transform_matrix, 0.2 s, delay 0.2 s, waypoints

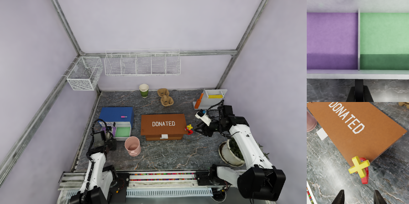R 243 -219 186, 30 62 -73, 78 -60 -19, 37. L 218 338 48, 55 0 -83, 0 -100 0, 9. Camera -115 52 888, 63 0 -77, -1 -100 -1
right matrix: 0.556 0.776 0.298 0.243 0.509 -0.601 0.616 -0.219 0.657 -0.190 -0.729 0.186; gripper: 0.037
left matrix: 0.832 0.000 0.555 0.218 -0.002 -1.000 0.002 0.338 0.555 -0.002 -0.832 0.048; gripper: 0.009

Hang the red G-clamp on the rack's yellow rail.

right matrix: 0.279 0.844 0.457 0.239 0.443 -0.536 0.719 -0.228 0.852 0.002 -0.524 0.161; gripper: 0.036
left matrix: 0.848 -0.009 0.529 0.208 -0.009 -1.000 -0.002 0.337 0.529 -0.003 -0.848 0.044; gripper: 0.003
